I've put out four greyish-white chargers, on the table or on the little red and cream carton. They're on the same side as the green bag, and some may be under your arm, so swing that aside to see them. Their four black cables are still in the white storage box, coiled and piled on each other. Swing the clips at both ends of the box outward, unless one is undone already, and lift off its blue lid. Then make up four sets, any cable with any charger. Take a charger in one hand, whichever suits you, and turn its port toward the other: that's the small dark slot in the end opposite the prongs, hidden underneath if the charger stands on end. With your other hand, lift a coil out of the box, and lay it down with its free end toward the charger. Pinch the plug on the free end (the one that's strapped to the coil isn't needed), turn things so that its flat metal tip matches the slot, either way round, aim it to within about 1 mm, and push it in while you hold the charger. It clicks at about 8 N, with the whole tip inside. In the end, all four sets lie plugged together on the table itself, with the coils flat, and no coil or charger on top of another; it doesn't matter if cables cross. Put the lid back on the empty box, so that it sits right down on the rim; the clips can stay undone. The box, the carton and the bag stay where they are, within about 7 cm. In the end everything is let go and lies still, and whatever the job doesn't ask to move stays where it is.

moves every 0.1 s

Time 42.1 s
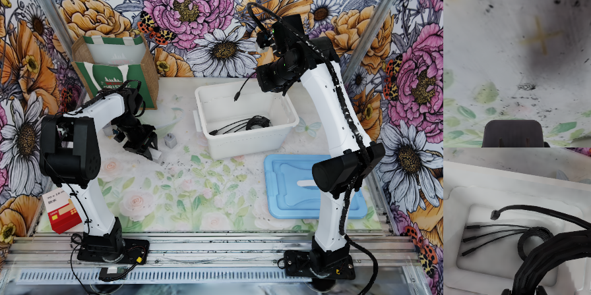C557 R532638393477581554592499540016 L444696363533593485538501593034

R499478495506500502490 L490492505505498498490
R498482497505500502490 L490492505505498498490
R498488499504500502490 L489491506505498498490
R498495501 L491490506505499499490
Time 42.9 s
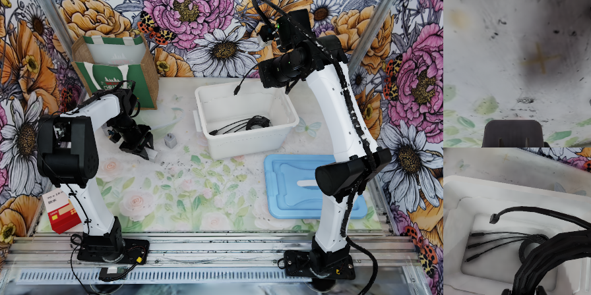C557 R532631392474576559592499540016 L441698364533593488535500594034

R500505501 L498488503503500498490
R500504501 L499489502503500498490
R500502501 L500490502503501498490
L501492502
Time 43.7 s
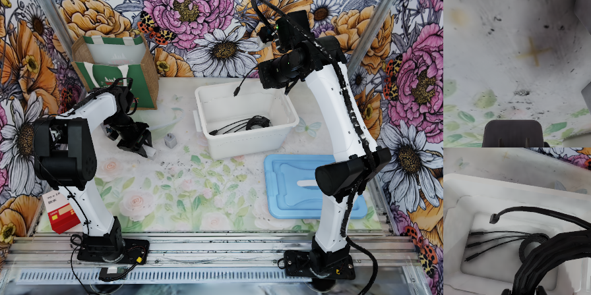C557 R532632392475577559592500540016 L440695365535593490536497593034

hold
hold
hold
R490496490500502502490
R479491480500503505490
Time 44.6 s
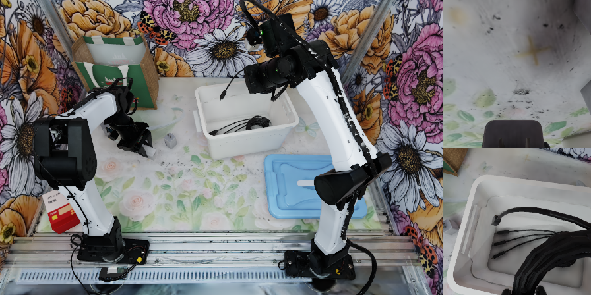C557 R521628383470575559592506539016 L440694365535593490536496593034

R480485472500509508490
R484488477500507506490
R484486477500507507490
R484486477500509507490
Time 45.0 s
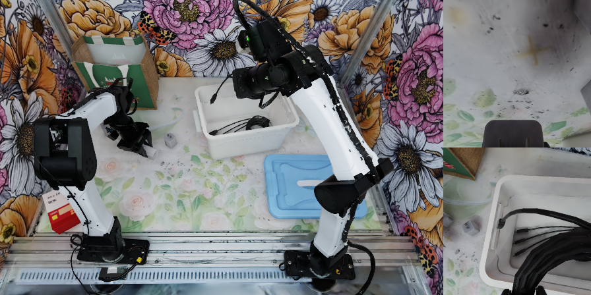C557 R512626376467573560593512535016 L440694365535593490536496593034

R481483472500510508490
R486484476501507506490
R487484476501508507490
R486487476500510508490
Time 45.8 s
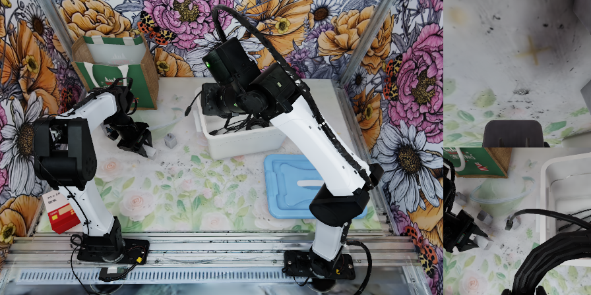C557 R493622358462570560592528525016 L440694365535593490536496593034

R485503490497514509490
R482508492496513509490
R478514492495514509490
R469519489494514509490
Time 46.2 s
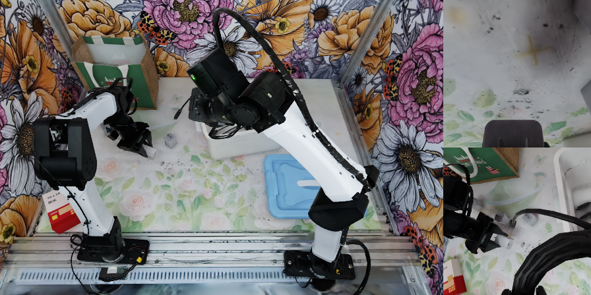C557 R486622352460568561590540515016 L440694365535593490536496593034

R473520492495511506490
R474525493495512507490
R476525494495514509490
R475524493495514510490
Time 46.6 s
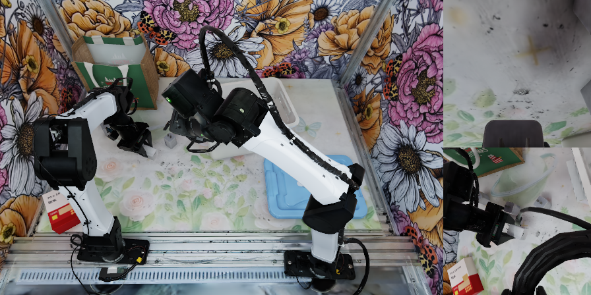C557 R477630346460570559588547504016 L440694365535593490536496593034

R479528493495511503490
R484536497494509496490
R491544502493507490490
R498550503492505486490
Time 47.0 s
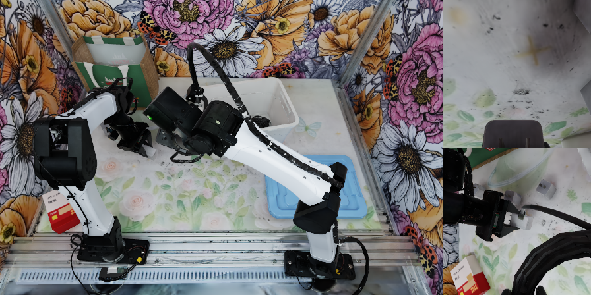C557 R470639344464574557588547496016 L440694365535593490536496593034

R504549501492504484490
R507549500492503483490
R507539500494502486490
R510541498494502487490
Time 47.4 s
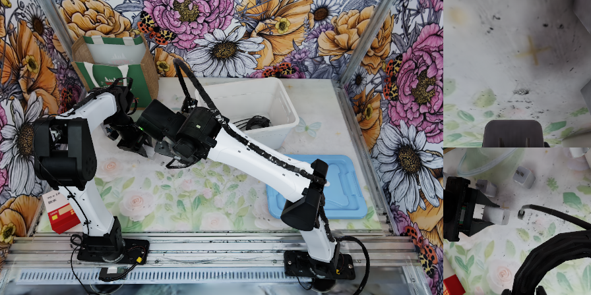C557 R470651344474581552593535492016 L440694365535593490536496593034

R513543496494501487490
R515552495493501485490
R517551492493501487490
R518548491495501490490
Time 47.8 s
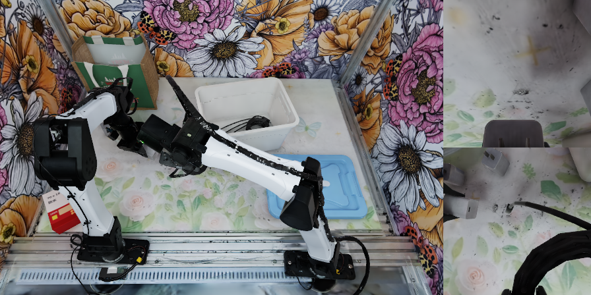C557 R474666342485587547597522490016 L440694365535593490536496593034

R520547489495501491490
R515525491498501496490
R513516491499501498490
R515517489499501499490
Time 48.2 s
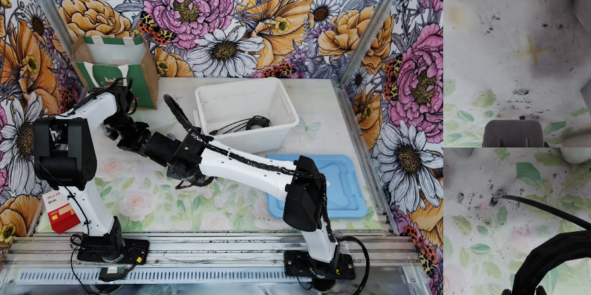C557 R478679340491590543598515488016 L440694365535593490536496593034

R520528486498500496490
R517523489498500495490
R516525489497500495490
R516527489497501496490
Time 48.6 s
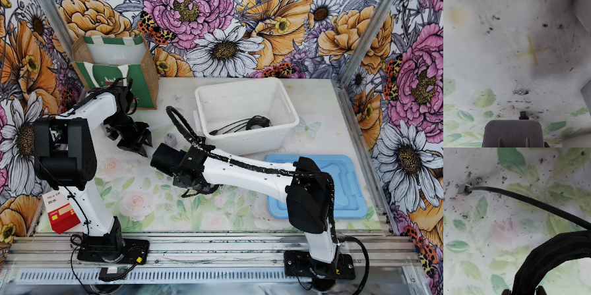C557 R482687337494591541599511488016 L440694365535593490536496593034

R522537485496501493490
R519527487497501494490
R517524488498500495490
R516522490498500496490
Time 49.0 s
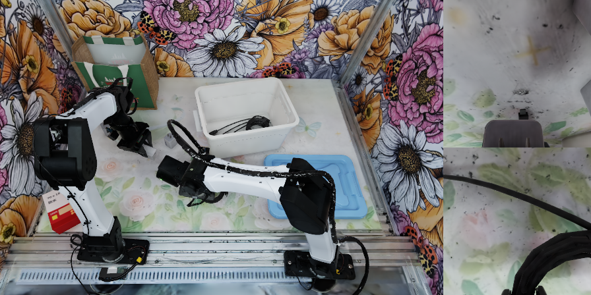C557 R486698334499593538599506488016 L440694365535593490536496593034

R519525489497500495490
R518522490497501495490
R515518491498501495490
R513512492499501496490
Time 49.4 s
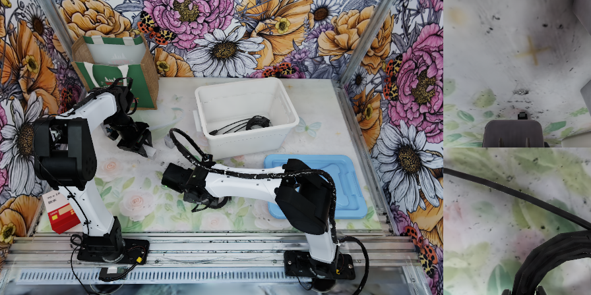C557 R489704332500593536599504488016 L440694365535593490536496593034

R513512493499500495490
R514513493499500495490
R514514494498501494490
R514515494498501494490
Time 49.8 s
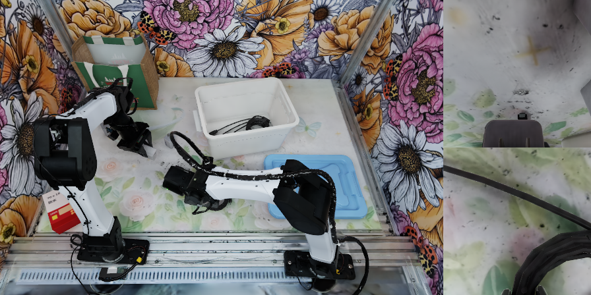C557 R489706332500593536599505488016 L440694365535593490536496593034

R514515494498501494490
R515518493498500493490
R516518493498500493490
R515516493498500493490
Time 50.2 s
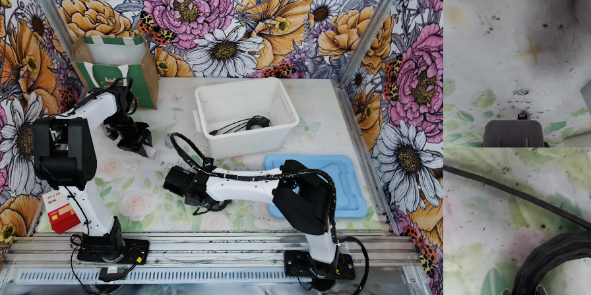C557 R489707331499593537599506488016 L440694365535593490536496593034

R515514494498500493490
R514512494498500493490
R515512494497500492490
R515512494497500492490
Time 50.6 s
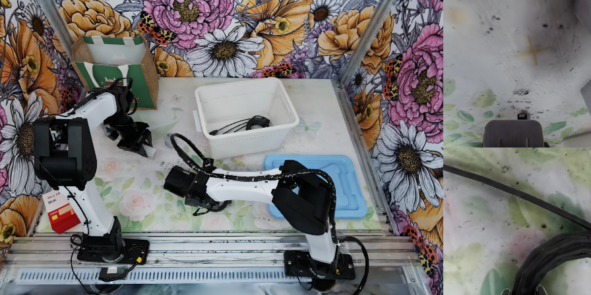C557 R489708331499593537599505488016 L440694365535593490536496593034

R515511494497500493490
R513509495498500494490
R508504497499500496490
R503501499
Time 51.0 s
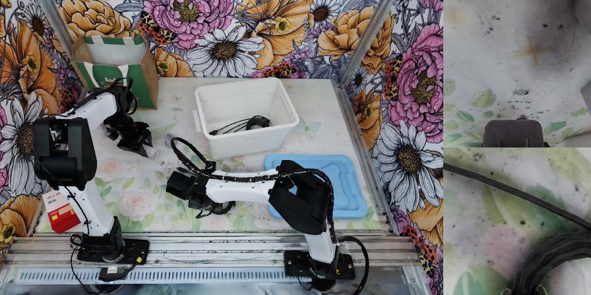C557 R493711330505594534599500488016 L440694365535593490536496593034

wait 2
R499498501
R499498502
R499498502
R499498502
R499498502
R499498501
R499499502
R499498502
R499498502
R499499501
R499499501
R499499501
R499499501
R499499501
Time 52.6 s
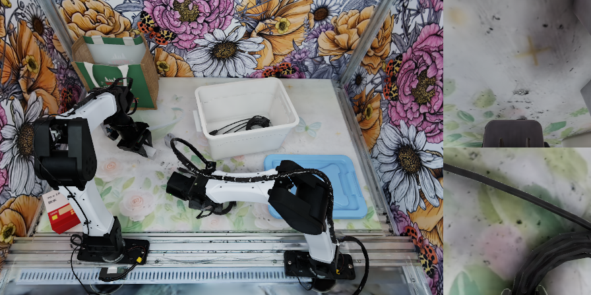C557 R493711330505594535599499488016 L440694365535593490536496593034

R498499501
R498499501
R499499501500500501519
R499500500500500500519
R500500500500500500516
hold
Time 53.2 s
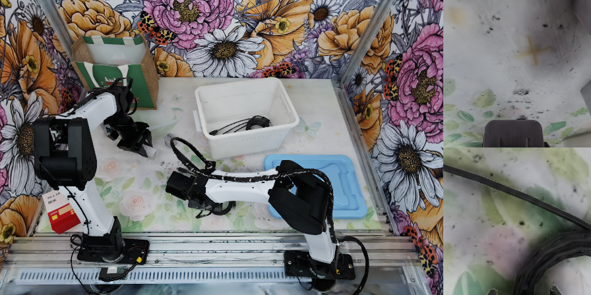C557 R493710330505594535599499488033 L440694365535593490536496593034

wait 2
R500492500
R500483499
R500477500
R501473501
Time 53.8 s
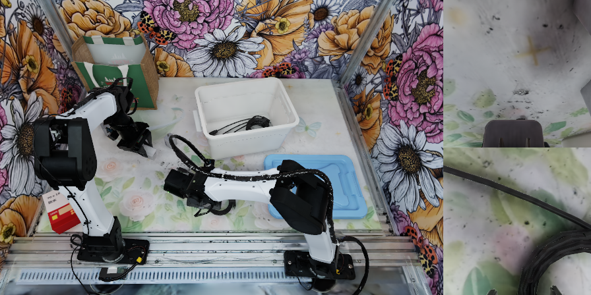C557 R492708330505594535599499488033 L440694365535593490536496593034

R501476504499493502500
R499479507498485504500
R496483510497478505500
R494489513495474506500
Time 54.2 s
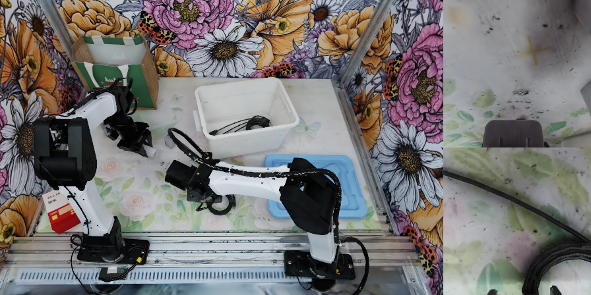C557 R491702334499594535600501499033 L440694365535593490536496593034

R492495511494471507500
R490496510494469508500
R487493509497468509500
R484488509501468510500
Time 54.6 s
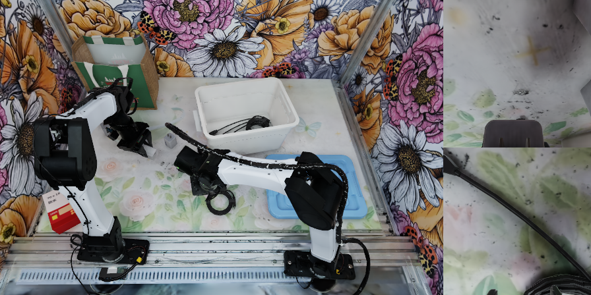C557 R490702339488595528597505524033 L440694365535593490536496593034

R483487509503468511500
R483488509505468512500
R484489510505469512500
R484489510506469512500
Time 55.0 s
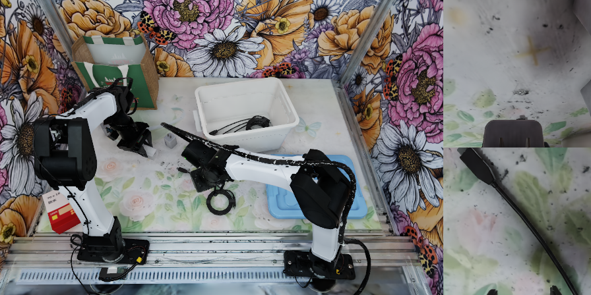C557 R487702343475593526587510549033 L440694365535593490536496593034

R482487511508469513500
R482485510510469513500
R482484510512470513500
R481482510514470513500
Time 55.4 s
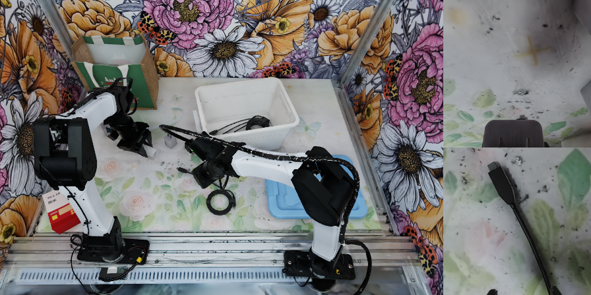C557 R485701347462589525571510570033 L440694365535593490536496593034

R482482510515471513500
R483482509514474512500
R484483507512477512500
R485485506511480511500
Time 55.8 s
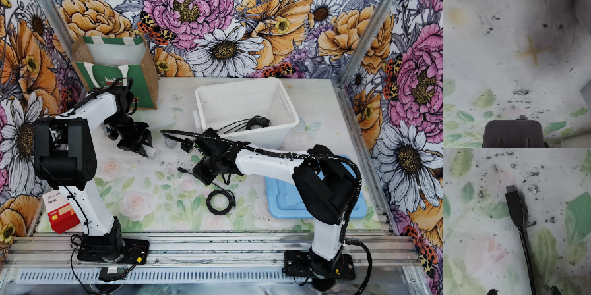C557 R482700351452584525554506584033 L440694365535593490536496593034

R486489504510481511500
R488492503509482510500
R488494503508483510500
R490494501506487508500
